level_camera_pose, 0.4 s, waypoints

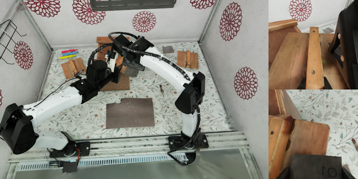R -5 609 541, 5 81 58, 95 13 -27, 64. L -91 611 517, 43 35 83, 89 0 -46, 19. Camera 861, -2 85 53, 100 2 0
R499652385505581558595513473064 L477653379543535583589500454019

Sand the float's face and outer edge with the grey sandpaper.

R497654383500582557596516477054 L477658378542542581588501453000
